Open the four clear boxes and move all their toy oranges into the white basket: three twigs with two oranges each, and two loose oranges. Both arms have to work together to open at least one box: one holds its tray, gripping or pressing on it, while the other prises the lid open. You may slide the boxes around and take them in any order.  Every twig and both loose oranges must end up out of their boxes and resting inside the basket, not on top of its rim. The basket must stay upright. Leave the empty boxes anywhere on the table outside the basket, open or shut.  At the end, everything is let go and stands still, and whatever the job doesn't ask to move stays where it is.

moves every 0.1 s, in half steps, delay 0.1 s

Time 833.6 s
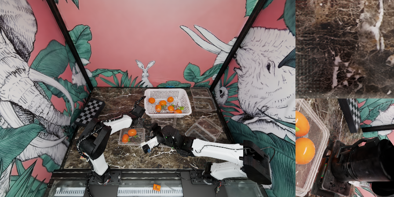C550 R500679331420539546479410539080 L482715360500591541600502497079

R504512440522478499500 L504500408487526502500
R504512438523476500500 L503500406487526502500
R506512445520480498500 L500500415487524502500
R506510445522478499500 L498500421489522502500
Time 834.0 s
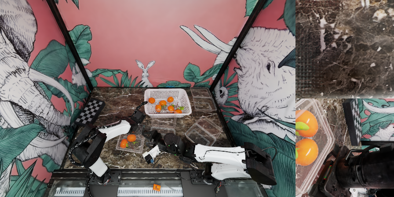C550 R500683321416538539473408529080 L483714348504593536599502486079

R507508449521480501500 L494500430490520503500
R509512448519480500500 L492502430490518503500
R509514456515484499500 L492502444491514501500
R508510465513486500500 L493502459493510502500
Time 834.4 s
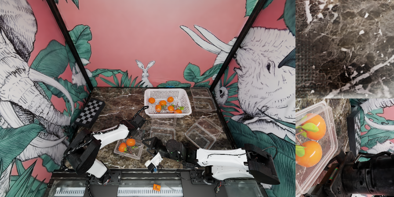C550 R500685313413536533469407520080 L483714340506594533597502477079

R509510469511490499500 L493502466496508501500
R509510474509492499500 L494502468496508501500
R508510477506492500500 L493502470496508501500
R508510482506494500500 L494500475496506501500
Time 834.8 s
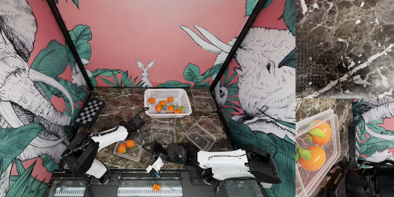C550 R500686308411536529467407515080 L483714338507594533597501475079

R510510482506494500500 L495502473496506501500
R508510482507494498500 L493500472496506501500
R509508486506496500500 L493500472496506501500
R508506490504496499500 L493502477496506501500
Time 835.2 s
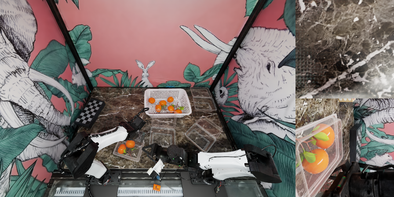C550 R501688306411537527466407513080 L483714337507594532597501474079

R508506494 L493502477496504501500
R508502496 L493502478496504501500
R508502496 L493502478
R508504496 L494502481
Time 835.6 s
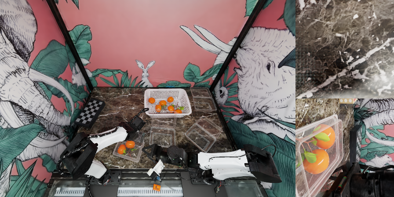C550 R501688306411537526465407512080 L483714336508594532596501474079

R505504498 L496502488
R503504497 L498502493
hold
hold
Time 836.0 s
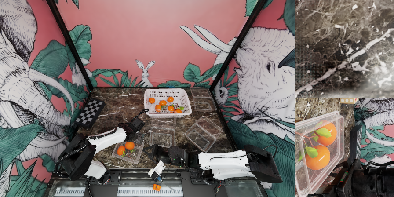C550 R502688305411537526465407511080 L482714334508595530596501472079

hold
hold
hold
R493496502 L497496503497500503460
R486494504 L494494504494502506460
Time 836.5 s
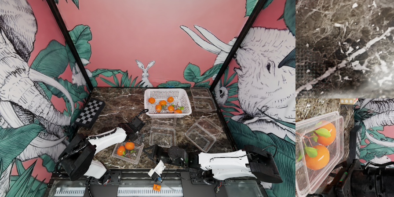C550 R501688305411536526465407511080 L482714334508595530596501472070

R480490504 L494464498489506507460
R471486505 L499434496487508506476
R473482505 L501442496490506503485
R470480507 L484440484483510494500
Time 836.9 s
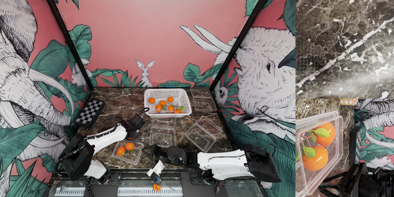C550 R500688305411537526465407511080 L482709333506597525595502469017

R466482507 L467438472475514485500
R468484508 L470440477478514484500
R466488507501500498500 L462446474479516476500
R465490509 L450458466476520473500
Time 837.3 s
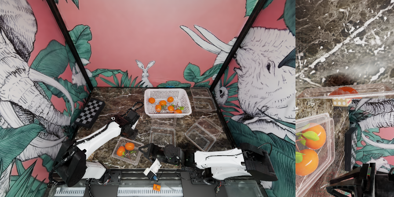C550 R496685306410535526466406510080 L478701331511598518594495467016

R468492508 L454468469479518476500
R468494508500500500500 L450478466479518474500
R470496509 L450486462480518472500
R470498507 L450492468481514475500
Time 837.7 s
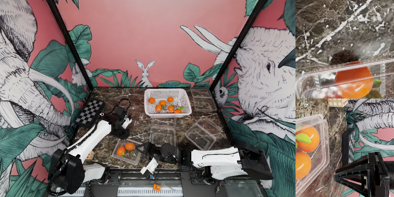C550 R492683307410535526467406510080 L469696327522597507591481464016

R468496508499498502500 L448502461481514475500
R465494509501498504500 L446510454481514475500
R468496508 L456510457483512477500
R466500507500498506500 L456514457482512479500
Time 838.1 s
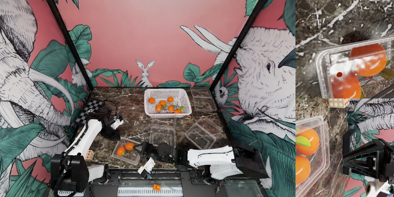C550 R488685307410536525466407510080 L456696323534594498588467466016

R468498508501498509500 L463516460482514479500
R468500508501498509500 L463518460482510479500
R472496507501498509500 L477510469487508483500
R477502507501500504500 L483508475489504483500
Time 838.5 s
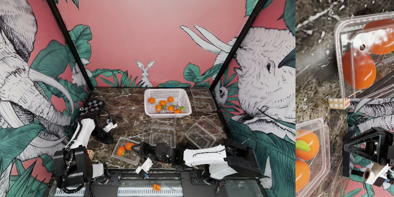C550 R485687308410534525467406509080 L448699318540591491585459467016

R481510506 L486506480488500485500
R484518505498500499500 L485508482486494485500
R485520507 L489508483486494487500
R487518506499500497500 L491506484487494487500
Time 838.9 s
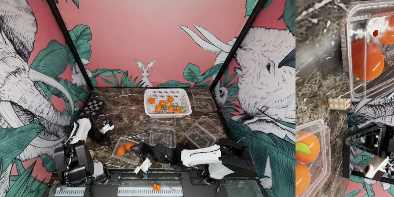C550 R484689308409534525467406509080 L444701316544589488584455469016

R489518507 L493504485487494489500
R489520507499500497500 L493504485487492489500
R489522507 L493504485487492489500
R492520506498500495500 L494504485489494490500
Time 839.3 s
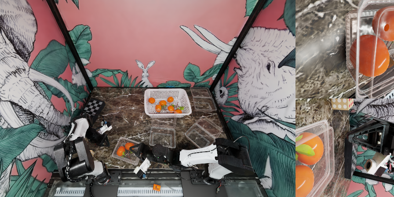C550 R483692308410534525467406509080 L441702315546588487584452473016

R492514504 L500502487491496490500
R494510504 L504500489490498492500
R494510504 L506498489490498492500
R494510504 L506498489490498492500
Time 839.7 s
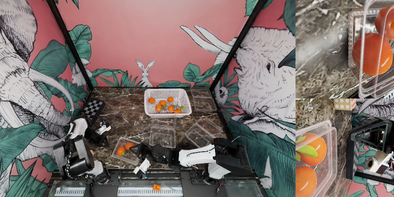C550 R483693308410535525466406509080 L440702314548587487583451475016

R494510504 L506498489492498493500
R493508502 L505498491494498494500
R495502502 L504496495
L503498497
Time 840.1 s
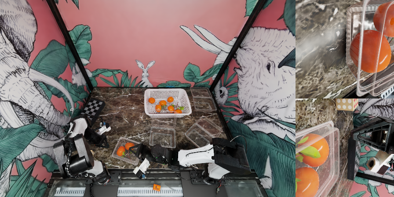C550 R482694308410536525465407509080 L441702313549586484582448477016

L504498501
hold
hold
hold
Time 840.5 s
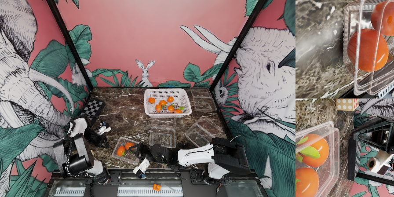C550 R482694308410537525465407510080 L441702313551585484582447478016

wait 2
R496502499501498504500
R492504499502498507500
R494512500502498507500
R498514499
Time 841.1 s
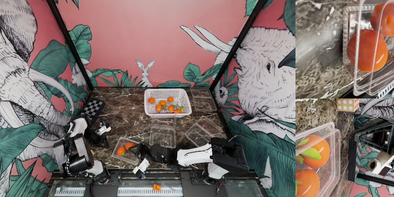C550 R481695308410536524465407510080 L441702313551585484582447478016

R503510499
R505514498
R507520498500500500500
R507518498
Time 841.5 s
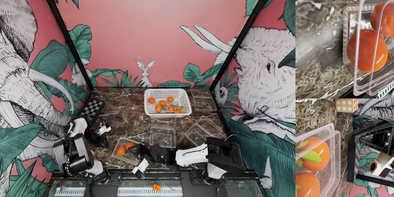C550 R480696309409534524467406509080 L441702313551585484582447478016

R510520497
R510522497501500498500
R511522498
R510518497
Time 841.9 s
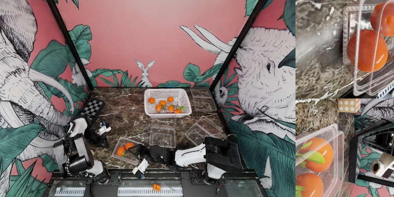C550 R480698309409535524467406509080 L441702313551585484582447478016

R511518498
R511518498
R511518498
R511518498
R510518497
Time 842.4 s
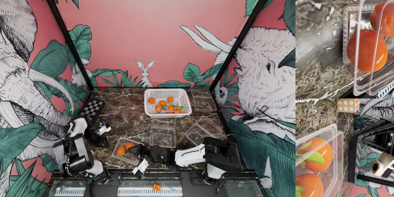C550 R481698309409534524468406509080 L441702313551585484582447478016

R508518496
R507516498498500493500
R507516498498500493500
R507516498498500493500
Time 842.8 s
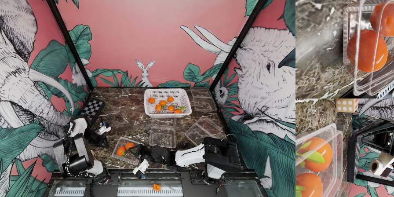C550 R481698309409533524468406509080 L441702313551585484582447478016

R507516498498500493500
R507516498498500493500
R505516498498500493500
R505516498498500493500
R505514498500500494500
R504512499
R504512499
R504512499
R504512499
R506512502
R506512502
R504512499
R504510499
R504512499
R504510499
R504510499
R504510499
R504504499
R503498499
R504490499498500495500
R505480498
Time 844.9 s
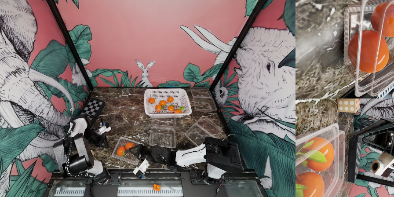C550 R482698308409534524467406509080 L441702313551585484582447478016

R510472497
R512466496500500500500
R519454494
R524442491501502509500
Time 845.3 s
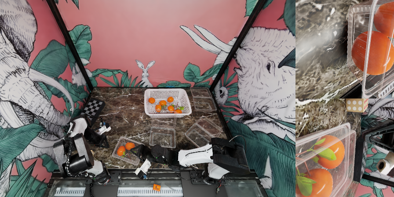C550 R485698308412541523460409510080 L441702313551585484582447478016

R524436491502502518500
R517430489504502527500
R504426489507502536500
R491408490508500545500
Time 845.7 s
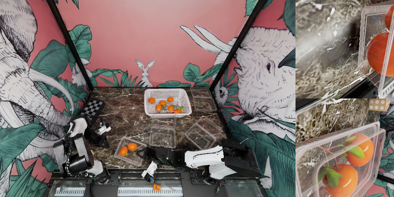C550 R496704305418552522449415512080 L441702313551585484582447478016

R473394497508500556500
R459386503508502562500
R447394505508502562500
R441400505509502560500
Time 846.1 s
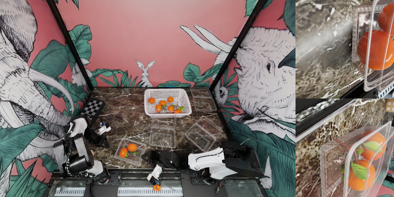C550 R502710303419555522446417512080 L441702313551585484582447478016

R440398507508502558500
R437394510508500556500
R433390511508500556500
R433394511507500553500
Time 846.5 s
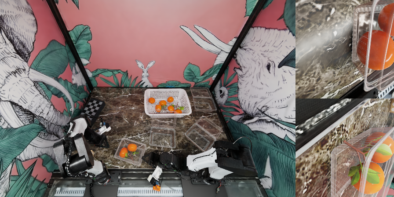C550 R502714302419555522447416512080 L441702313551585484582447478016

R437394512507502553500
R434390513508502551500
R430388514506502551500
R430388514506502551500
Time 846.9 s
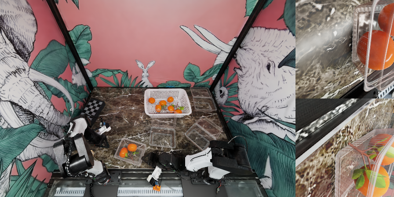C550 R502716302420555522446417512080 L441702313551585484582447478016

R425386516506502551500
R423386516506502551500
R427386515506502551500
R432386514506502549500
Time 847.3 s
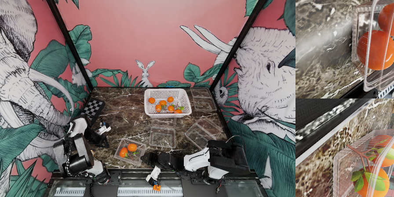C550 R500717303419555522446416512080 L441702313551585484582447478016

R434386513506502549500
R435386511506502549500
R434386513506502549500
R436386514506502549500
R440392513506502549500
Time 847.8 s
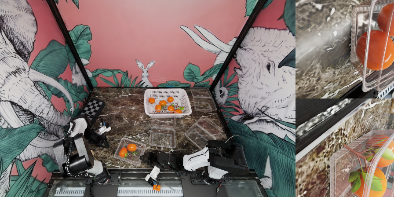C550 R498715303418553522448416512080 L441702313551585484582447478016

R454406510507500542500
R466422507505500535500
R471432505504500531500
R475440504505500527500
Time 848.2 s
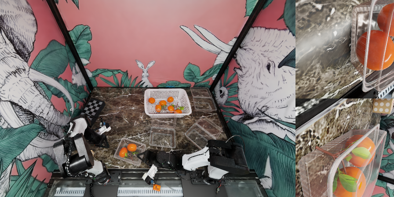C550 R494709304414546523455411511080 L441702313551585484582447478016

R480450502505500523500
R486460504504500518500
R490470503502500513500
R495480502501500509500
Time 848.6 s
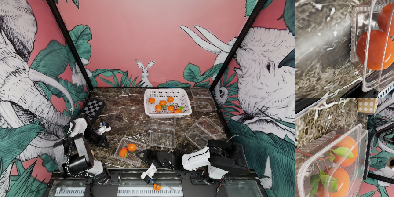C550 R492704304411539524463408510080 L441702313551585484582447478016

R496490499
hold
hold
hold
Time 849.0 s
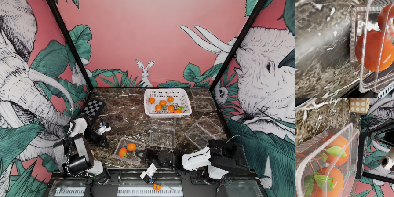C550 R491702304410535524466406509080 L441702313551585484582447478016

R501504498
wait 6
R513504500
R526504498501504498500
R539504492
R544506488501506498500
R541510486501506496500
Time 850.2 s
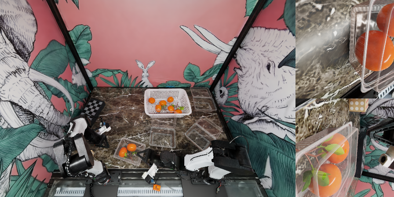C550 R493702304409535524467406510080 L441702313551585484582447478016

R530514491499506496500
R525512494499504496500
R523512495499502496500
R515514494
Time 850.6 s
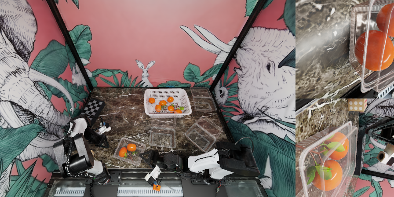C550 R497700302409534525468406510080 L441702313551585484582447478016

R505518498500500494500
R503520499500500494500
R497520501500500494500
R492520504501500492500
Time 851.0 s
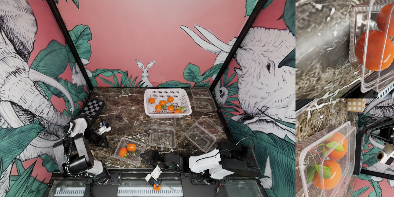C550 R497700302409533525468406510080 L441702313551585484582447478016

R494516506502502494500
R494512504
R501514503
R501514503
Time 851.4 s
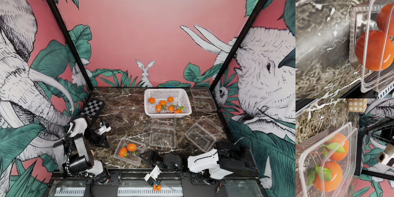C550 R496701302409534525468406510080 L441702313551585484582447478016

R501512503
R501512503
R501510503
R501508503
R501504503
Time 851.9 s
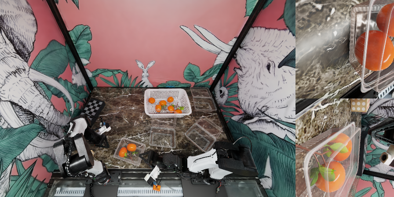C550 R496702302410535525466406510080 L441702313551585484582447478016

hold
hold
hold
L517524506506502502500
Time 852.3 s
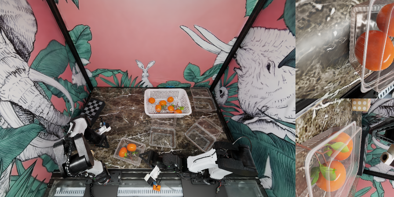C550 R497702302410535526466406510080 L441702313551585484582447478016

L534546512511504504500
L533544509509502503500
L525546507508500501500
R500500500 L514550507506496500500
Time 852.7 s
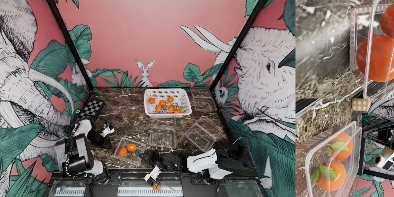C550 R497702302410535526466406510080 L445707313549586483582449475016

L523544493501496498500
L532534486498498495500
L534516488
L532508488499498496500
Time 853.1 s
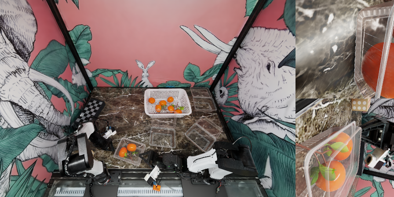C550 R496702302410535526466406510080 L447713312548586483582449476016

L531502490
L530500491
L530500491
L530500491501496496500
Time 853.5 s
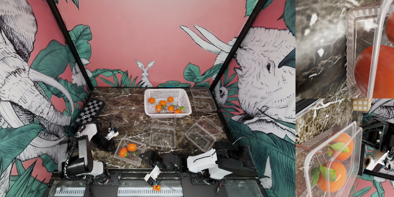C550 R497702302410536526465407510080 L451714310548586482582449476016

R501498503 L531500490
R501498504500502500500 L531500490
R496498501500506500500 L522500491502500494500
R491498497500508500500 L515502493
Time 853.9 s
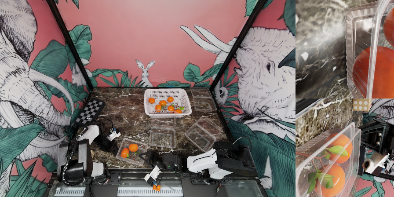C550 R497703302410536526465407510080 L455714309548586482583449476016

R486498497499506502500 L510502495
R485500495497502501500 L511502493
R485500501 L511502493
R485496501 L511500493
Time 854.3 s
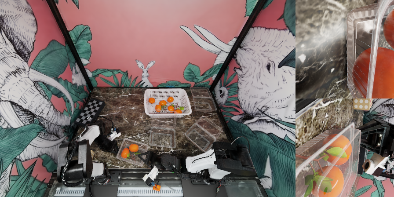C550 R495703302411537528464407510080 L455714309548586483582449476016

R482494502 L510498491
R480492504 L510496491
R482492504 L510496489
R487496502 L508496490
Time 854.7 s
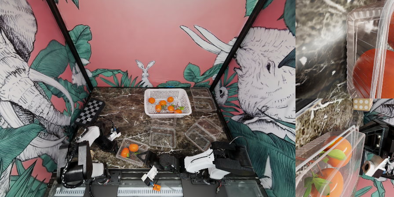C550 R493702302411537528465407510080 L456714309549586484582449475015

hold
L495500502
L494502504
L494502504
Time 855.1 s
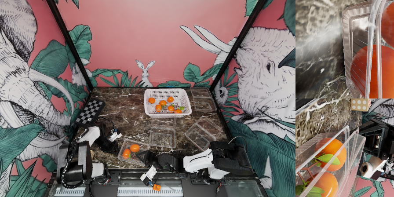C550 R492702302411536528465407510080 L457714308551584482581446476015

L494502504
L494502504
L494502504
L494502504
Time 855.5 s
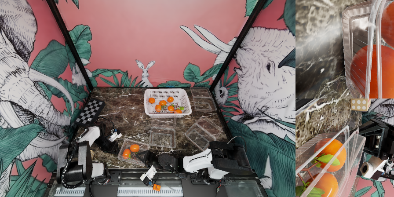C550 R492702302411536528466407511080 L457714308551584482581446476015

L494502504
L496502505
L497502503
L499502504
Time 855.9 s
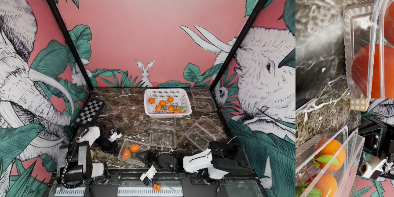C550 R492702302411535528466406511080 L457714308551584482581446476015

L498500506
L499500504
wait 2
R510504497500500494500
R515508493499500489500 L501500503
R518496496500498487500 L502500501
